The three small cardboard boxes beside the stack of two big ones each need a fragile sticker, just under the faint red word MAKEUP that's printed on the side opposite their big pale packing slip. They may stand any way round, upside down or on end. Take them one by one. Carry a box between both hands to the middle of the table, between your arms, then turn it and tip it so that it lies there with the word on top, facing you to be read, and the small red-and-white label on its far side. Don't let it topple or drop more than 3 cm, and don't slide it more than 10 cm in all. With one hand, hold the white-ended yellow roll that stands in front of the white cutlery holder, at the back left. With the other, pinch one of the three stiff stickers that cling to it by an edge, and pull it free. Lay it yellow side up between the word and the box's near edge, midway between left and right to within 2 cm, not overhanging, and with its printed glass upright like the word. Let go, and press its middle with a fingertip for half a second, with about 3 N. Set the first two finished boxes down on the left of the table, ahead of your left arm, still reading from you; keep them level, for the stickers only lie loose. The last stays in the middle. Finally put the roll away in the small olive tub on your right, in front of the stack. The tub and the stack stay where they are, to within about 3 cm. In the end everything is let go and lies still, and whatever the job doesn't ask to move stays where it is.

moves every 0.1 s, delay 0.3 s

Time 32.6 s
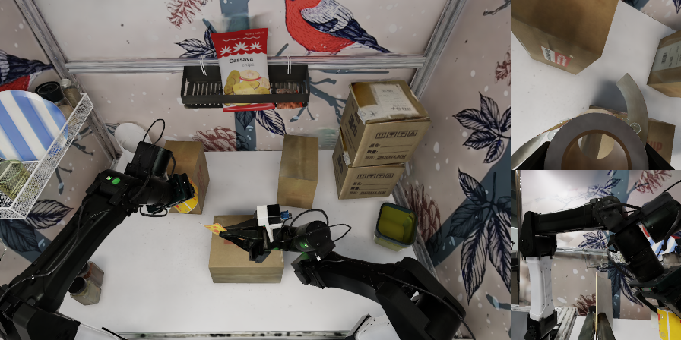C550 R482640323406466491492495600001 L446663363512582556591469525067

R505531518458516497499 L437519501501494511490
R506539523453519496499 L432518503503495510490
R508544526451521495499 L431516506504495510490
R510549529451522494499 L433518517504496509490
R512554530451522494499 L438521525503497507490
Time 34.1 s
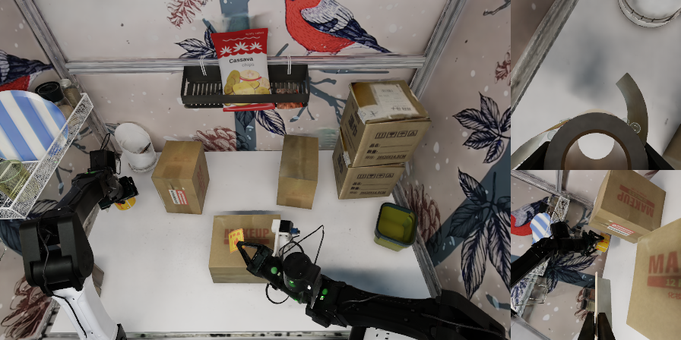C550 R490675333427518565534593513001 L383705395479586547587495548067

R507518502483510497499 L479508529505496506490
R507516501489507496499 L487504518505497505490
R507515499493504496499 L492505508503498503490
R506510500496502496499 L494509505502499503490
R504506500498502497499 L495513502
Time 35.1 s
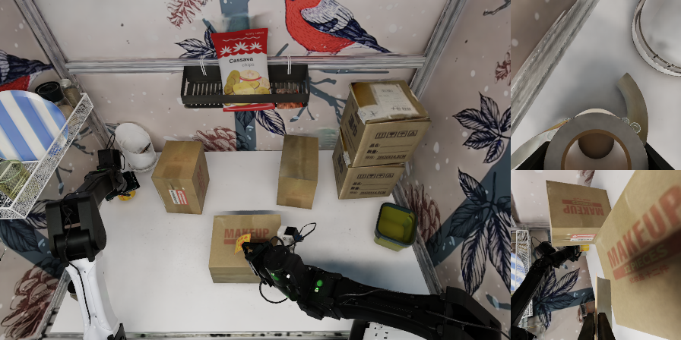C550 R493681335439539569533592477001 L374719410472582550586498551067

L496505499
R500498501 L496504499
R500498501 L496504499
R500498501 L497504499
L498504499
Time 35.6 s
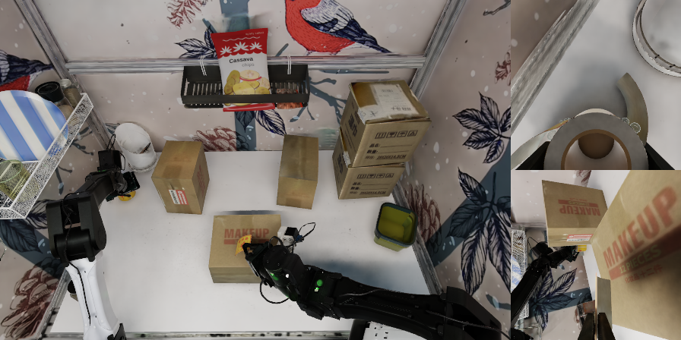C550 R493681335439540569534591476001 L374719411472581551586498551067

L499504498
L499504498
L499504498
L499504498
L499504498
L499504498
L499504498
L499504498
L499504498
R498499500501499501499 L499504498498499500521
R497500501502499503499 L499504498498499500521
R497506502502499502499 L500501499499500499509
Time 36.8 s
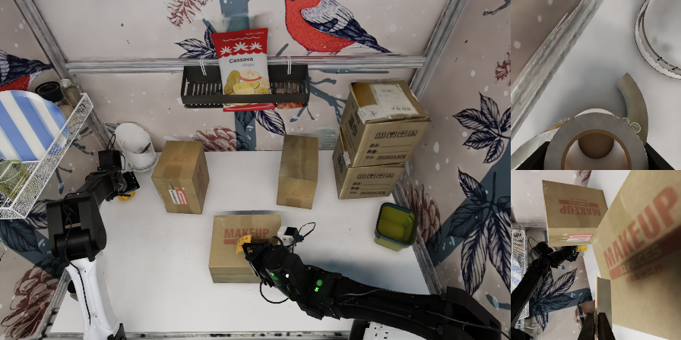C550 R493681335439540569534591477001 L373719411471581551586499551067

R499514502 L503490502501501499495
R502524501499499497499 L505479501502501499500
R503530500498499495499 L507475498501501499500
R503524500498499495499 L508465496
R502519499498499496499 L509453495
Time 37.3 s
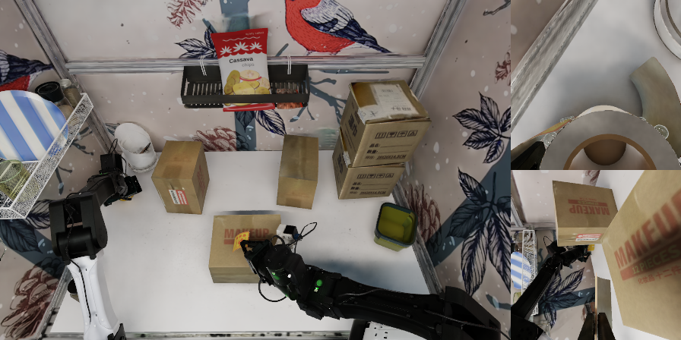C550 R492680336437536569530593479001 L372724409470583546585502553082

R507527495495499492514 L510441498504501499500
R512539490491499487514 L511434502507502499500
R514537488486499483518 L522438495507505497460
R516533488481499480508 L533447485506509495460
R517523487479500479500 L550459467504514491460
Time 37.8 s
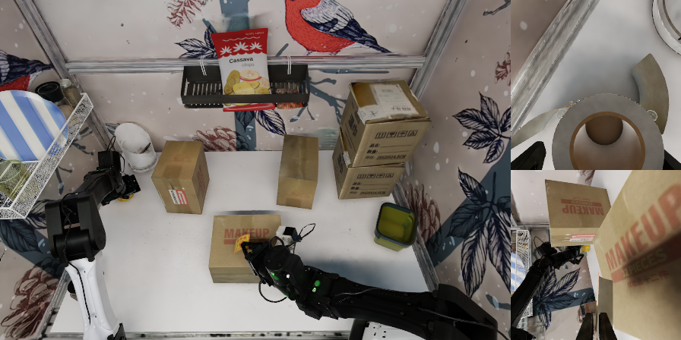C550 R492683336438538568532592478014 L373716407470584545585502553082

R518516486478501480500 L564468456502519488460
R522520482478501479500 L571477448502522485466
R527525480477501478500 L571480448504524484488
R528525480479501479500 L569484447506524483500
R528520480481501481500 L568486448508525482500
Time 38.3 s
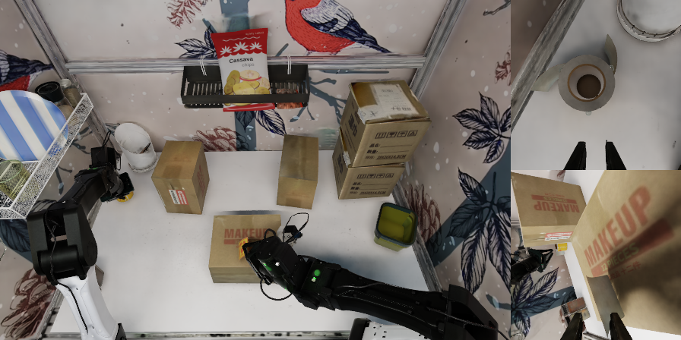C550 R495684333445559559547580463021 L386704393483586548591495542000

R518509487485500485488 L571488452509525483500
R508498494488501488488 L573489456510525483500
R497497500490499492484 L579491462509526484500
R490501501491497494491 L582493466508527484500
R490514507491496494500 L585496469507528485500
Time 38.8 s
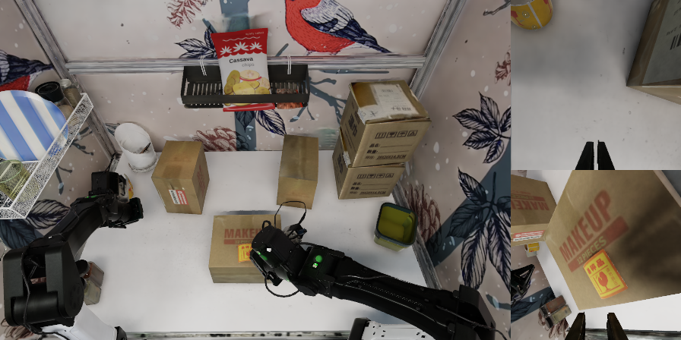C550 R499682330455575549557566452009 L409704369511586550596478518000

R489522512490494494500 L586498470505529485500
R493526514491495495500 L585498469504530486500
R496525513492496496500 L583498469503531486500
R497518505494496497500 L571497470503528488500
R498511501496497498500 L560497472502524489500
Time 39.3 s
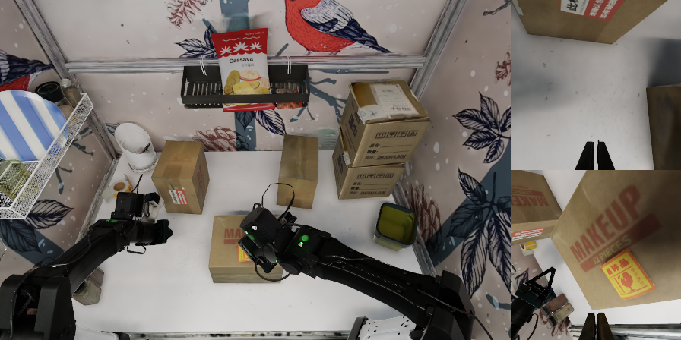C550 R494682336456579541560561448000 L438707355539582543592464485000

R498507498497497498500 L538496481502516492500
R499507498498498498500 L523496489501509493500
R500507498498499498500 L512496493501505495500
R501509499498500497500 L509497494501504495500
R502508499498500497500 L509498494500504495500
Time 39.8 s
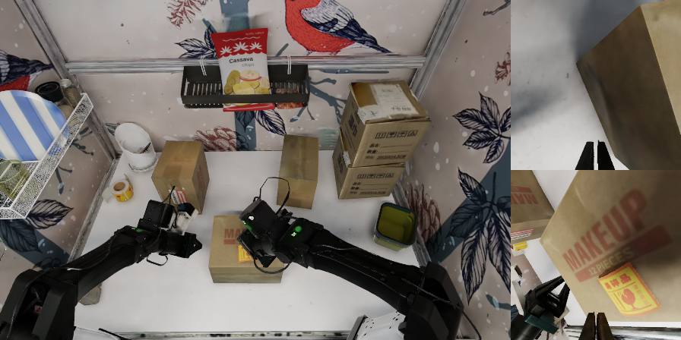C550 R493684337455581537562559448000 L457707347554578532583458463000

R502507499 L509497494500504495500
R502504498 L508497495500503496500
R502502498 L505497497501502497500
R502502498 L503497498
R502502499 L502497499
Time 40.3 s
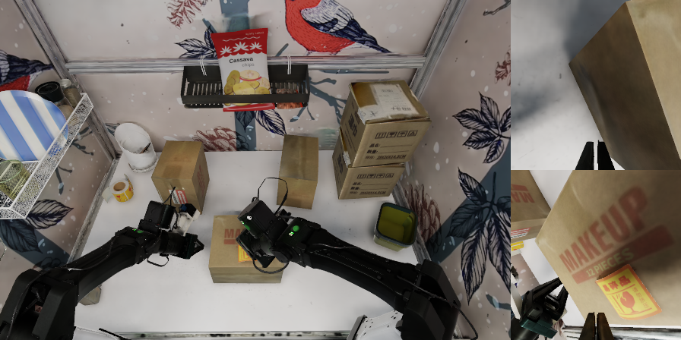C550 R493686337456582536563557447000 L459707346557577530581456461000

L501496500
L500497500
L500498500
hold
hold
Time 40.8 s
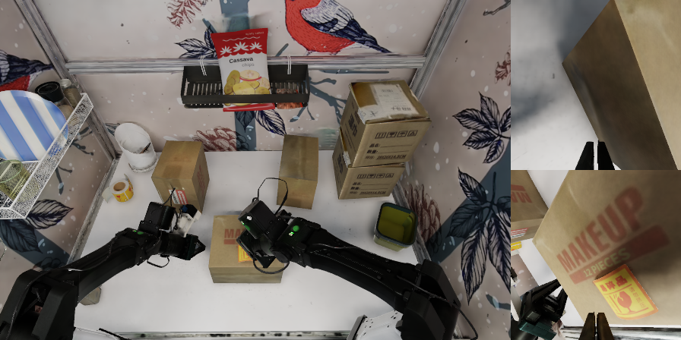C550 R493686337456583536563556447000 L459707346558575530579454460000

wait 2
R499506502501500501500
R498512504
R499518503
R501523501500500500500
R504524498498500498500
R506523497497500497500
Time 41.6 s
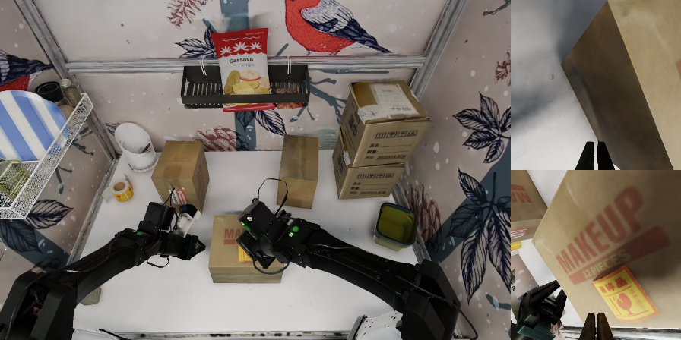C550 R493688337456583536563556447000 L460707346559575530579454460000

R507521496497500496500
R508521495496500496500
R507516495497500496500
R507516495497500496500
R507517495497500496500
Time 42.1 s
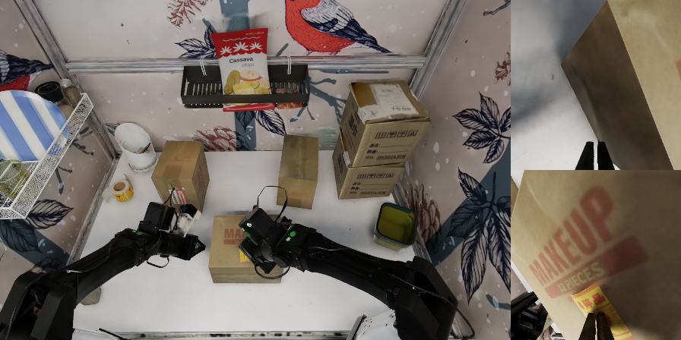C550 R494694336459585534565553446000 L460707346559575530579454460000

R507516495497500496500
R508516494497500496500
R508516494497500496500
R506514495497500496500
R505512496497500497500
R504504497498500498500
R504497498499500499500
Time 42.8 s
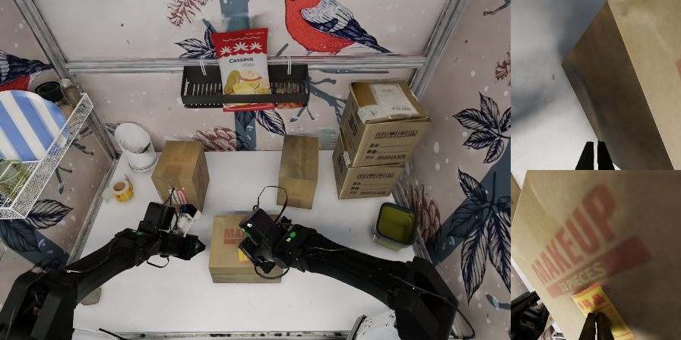C550 R494694337458584535564554446000 L459707346558575531580455460000

R500481500502497500500
R495465502504493501500
R503462506510487500500
R511464510515482500500
R529474510520477497500
R537478510524474495500
R539483509526471494500
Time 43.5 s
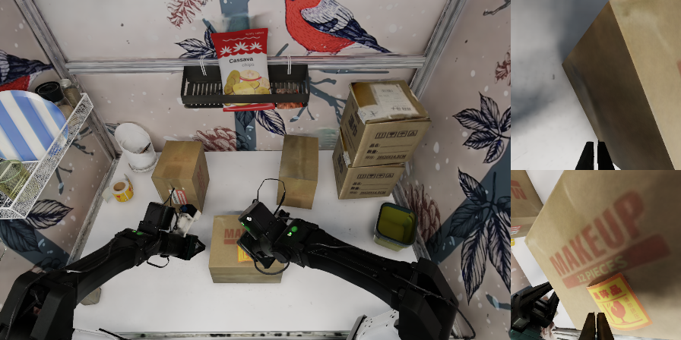C550 R495687339456582536569556455000 L459707346558575531580455460000

R534484510528469494500
R529487509530468494500
R525489508531467493500
R521491507532466493527
R519490508533466494527
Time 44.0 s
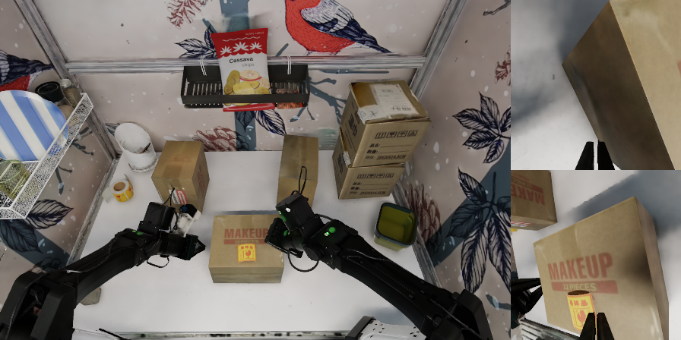C550 R513684343454577544583555491000 L459707346558575531580455460000

R516492507534466494519
R513492507535466494500
R509492507537465494500
R508491508538465493500
R505491508539464492500
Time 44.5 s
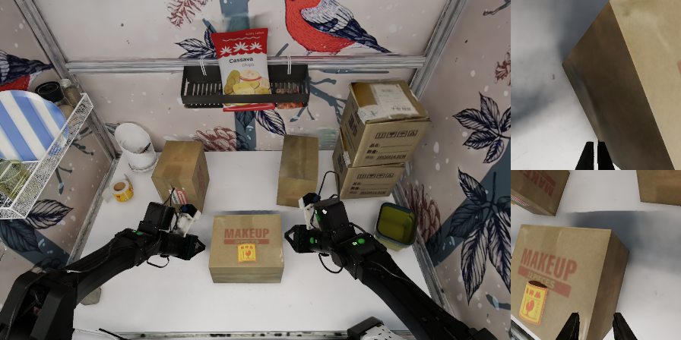C550 R527688346447569549585542533027 L459707346558575531580455460000

R502491507539464492500
R498493507539464491500
R497498506539464491500
R494500504539463490500
R492501503539463491500
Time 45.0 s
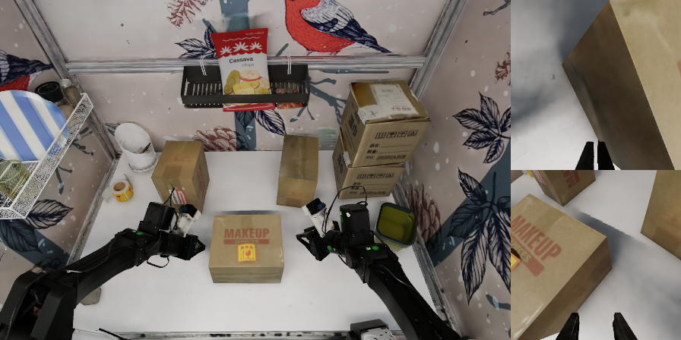C550 R534692349437559551569513571027 L459707346558575531580455460000

R487503501540463492500
R484506499539462493500
R481513495536463495500
R480516492533464496500
R481518489526470499500
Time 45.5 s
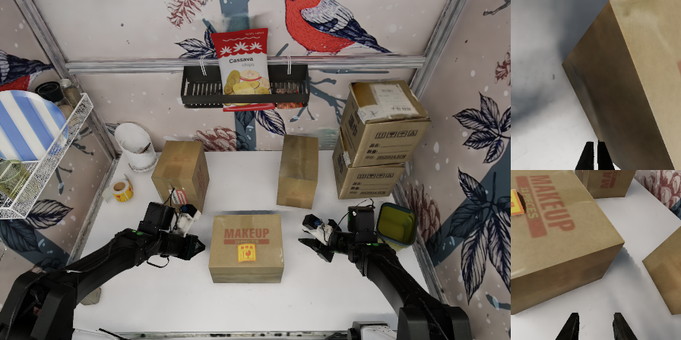C550 R533699351425551542535475591027 L459707346558575531580455460000

R481516486519475501500
R486506489514483503500
R488497492510488504500
R491491495507492505500
R492491496504494505500
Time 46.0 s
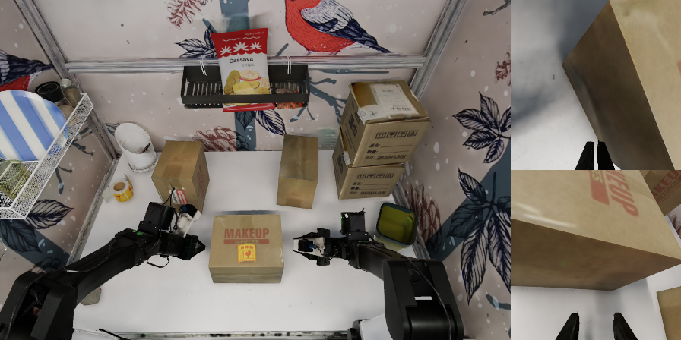C550 R529710348417549529503453588027 L459707346558575531580455460000

R493492495502495505500
R493492495501496505500
R494493496501497504500
R496495497500498503500
R498497498
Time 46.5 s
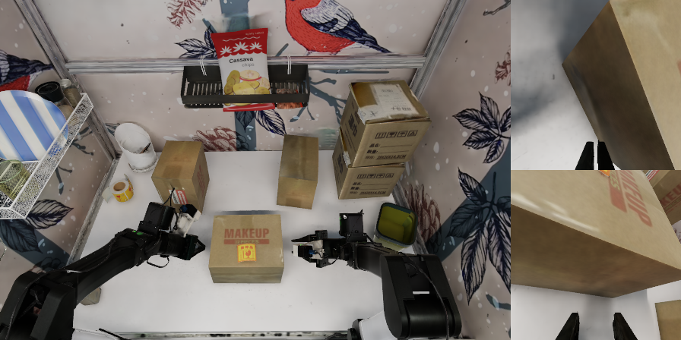C550 R528709348415546527499448585027 L459707346558575531580455460000

hold
hold
hold
hold
R492499503500501500500 L508499501
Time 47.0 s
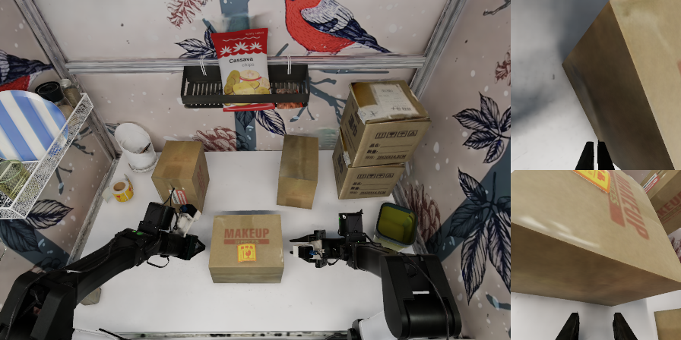C550 R526707347413543525499447585027 L459707346558575531580455460000

R484497505501502501500 L517497502500499499500
R477496502501499502500 L528493501501501496500
R477495500501498502500 L533489503502503493500
R481494499501497502500 L532486504503505491500
R483494497501496503500 L533482503503508489500
R484493495502495503500 L533481502504509489500
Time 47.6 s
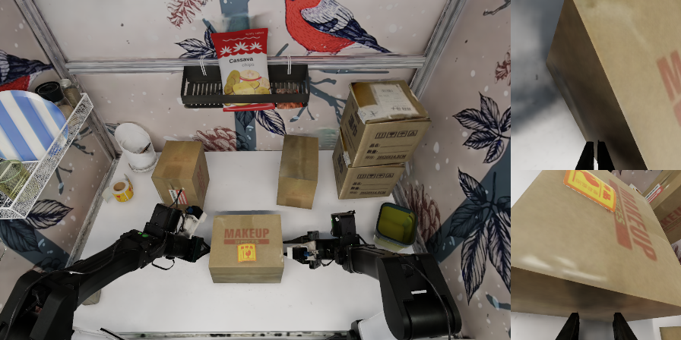C550 R520706346411541522497448585027 L466706344560575529578453459000

R484493494502494504500 L534480502504510489500
R485493493502493504500 L533480501504511489500
R485493493502493504500 L533480501505511488500
R486481496502495504500 L533471497503512488500
R486470500502497504500 L533463494502513488500
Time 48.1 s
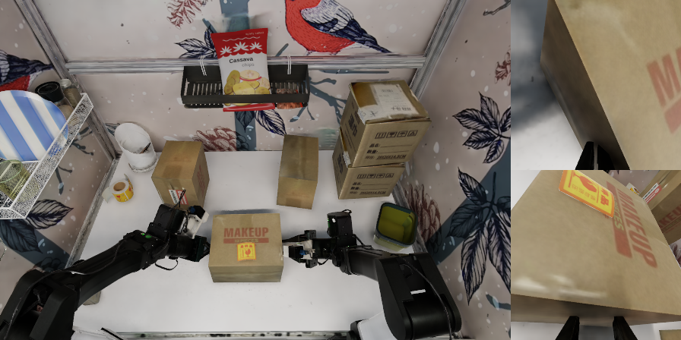C550 R519706347412541524499448586027 L466706344558575530580454461000

R471462502504496504500 L519457493502512488500
R457456505507495505500 L506453493503509487500
R441459505508493506500 L490457493504507486500
R434462505509494508500 L483460493505507485500
R431466505509495508500 L481466492504508484500
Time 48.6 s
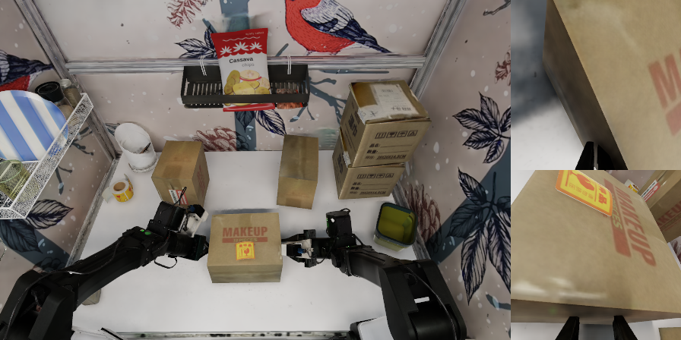C550 R516704346413544524499451587027 L462704343555578528582455466000

R431470505508496509500 L481472489503509483500
R430470505508497509500 L481476486502509482500
R430467505509497510500 L482477484503508482500
R429465505510497511500 L482478483503507482500
R428463505511498511500 L482479483503506482500
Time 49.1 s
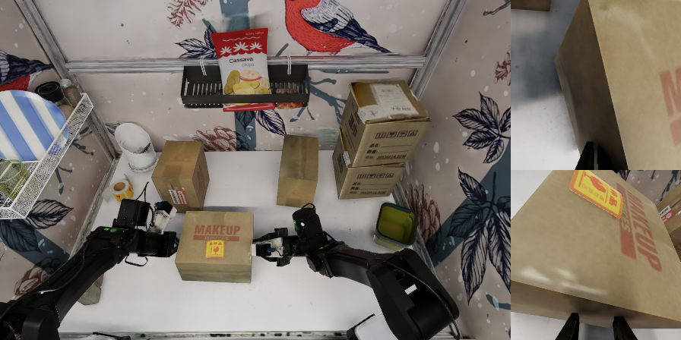C550 R494701343412544518494452587027 L440700343550579535587456477000

R427465503511498512500 L481482484503505482500
R426466502511497512500 L481483486503503482500
R424466503511497514500 L479485494504502482500
R423465505512496515500 L477487502505500483500
R434475504511496515500 L488496503504501482500
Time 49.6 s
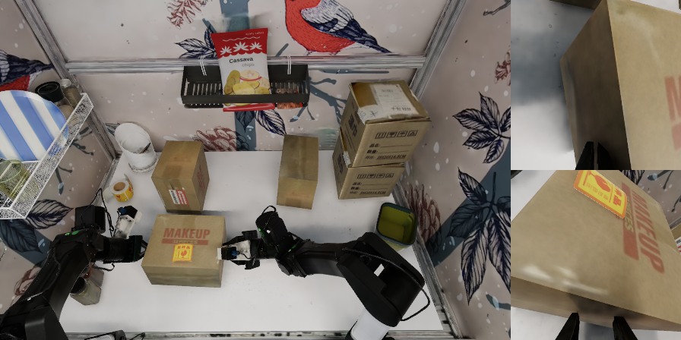C550 R472702340412545515491452587027 L418700340546579541589455487000

R445485503510497514500 L500505500502502481500
R462489503509498512500 L516507498502505482500
R472488504508499510500 L523505497501506483500
R484495507506501506500 L522502496501506486500
R492503509504503502500 L517503495500505489500
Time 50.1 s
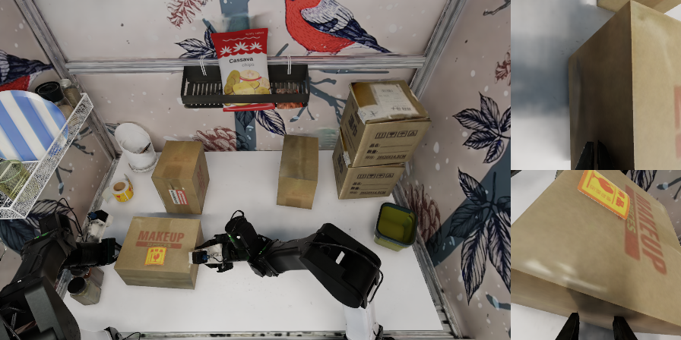C550 R455706341410542514490450586027 L401705341541579545590456495000

R498505511503504501500 L511501495500504491500
R503506512502504499500 L504499495501503494500
R511506512502504499500 L497498495500503494500
R518506511502504499500 L491499494499503493500
R526506511503503499500 L480497500502502495500
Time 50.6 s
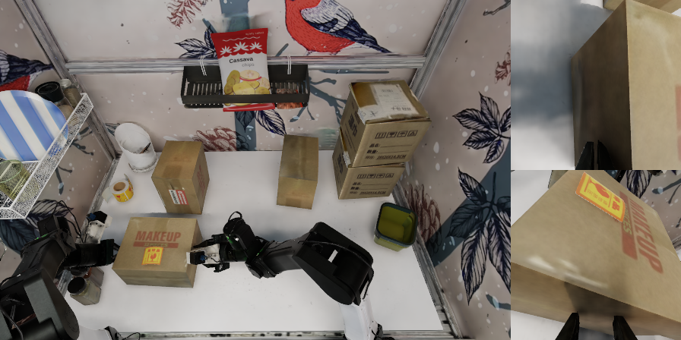C550 R454706342410541515491448585027 L400706342541578546590458492000

R528498513506502500500 L472494508505501498500
R521487522512501502500 L477489520514504503500
R513479529517500504500 L485486530521508508500
R508479537521499504500 L493483540528511512500
R507480543524498504500 L494479548533513516500
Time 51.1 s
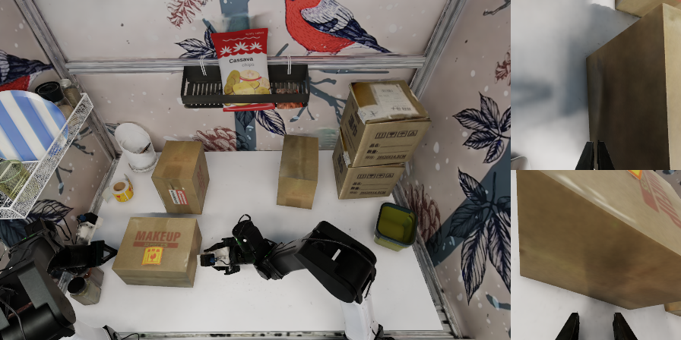C550 R463713343412546516490451587027 L391706342541577548590457492000

R502478551527497505500 L496483550531510516500
R497478556528495506500 L495485550529507515500
R494484557529495506540 L495504548515501505500
R494489556529494506540 L495524545503496495500
R495490555530495506530 L502535550490495481500
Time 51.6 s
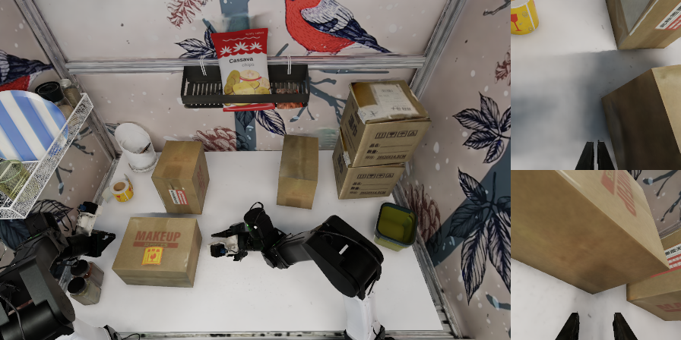C550 R466707357410538522490432573027 L389704356534567566594480472000

R496489555530495507510 L507533556484496473500
R497488555530496507506 L517509558485498468500
R497489556529497507500 L531493551486500463500
R495491556528499506500 L542483539485500460500
R493494555526501506500 L546479533483500458500
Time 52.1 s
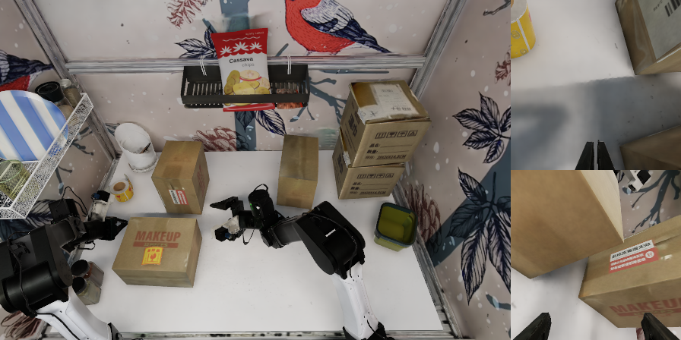C550 R464705376406524525490414550076 L390715377543566561590463476000

R491494550524503504500 L545476537486501463500
R489494546522505503500 L542472543489502469500
R489493539518506503500 L535472541495503479500
R489491535516506503500 L528472537500504487500
R495496526511506502500 L517484520499502491500
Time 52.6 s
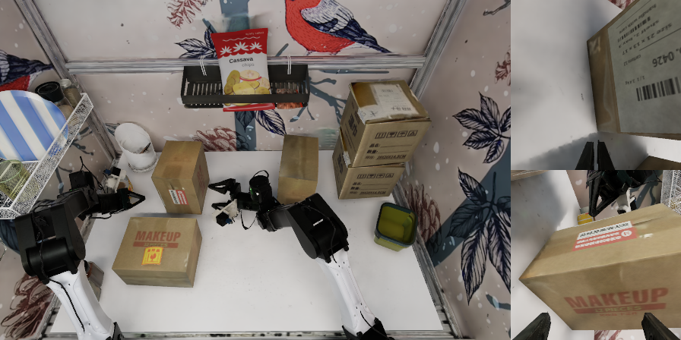C550 R460703394404511527496403524076 L404707397567551554569430482000

R500500520508506501500 L508495508498501493500
R503503515505506500500 L501504500496500494500
R504504514504506500500 L500506499497501495500
R504503514504506500500 L499506499498501495500
R504503514504506501500 L499506499498501495500
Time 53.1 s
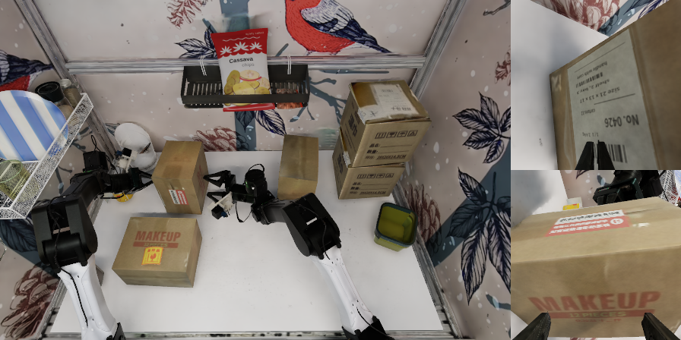C550 R457700400404506528498401514076 L412699406572545553563425479000

R503503512503505501500 L499505500498501496500
R502502508502504501500 L498501500
R502499504 L498498501
R501496502 L499497500
R501497501
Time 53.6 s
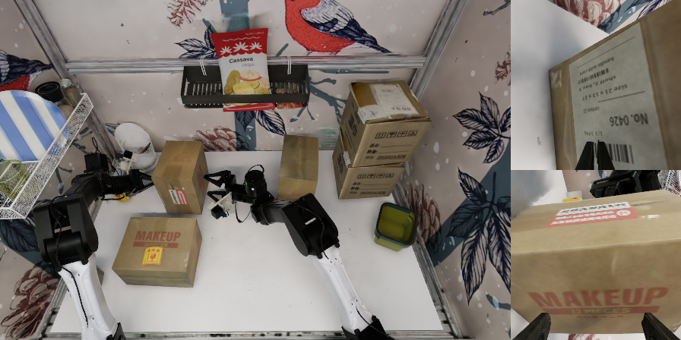C550 R457702402405505532498401512076 L412701406574544551559422481000

R500498500
hold
hold
R492500500 L508499501
R485501500499500499500 L516497501501500500500
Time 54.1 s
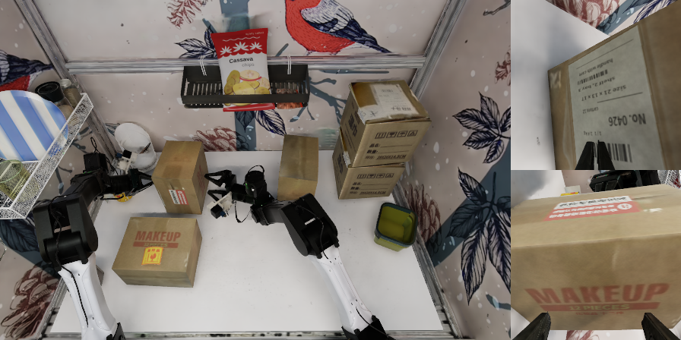C550 R457702403406504533499401510076 L411700406575543551559422480000

R476501496499498499500 L528497497501502498500
R470505490498496499500 L538495493500504497500
R467509480497493498500 L542487491501507496500
R468511475497492498500 L541477493503508495500
R472512475496493497500 L537476493503508495500
R472511473496492498500 L538476492503509495500
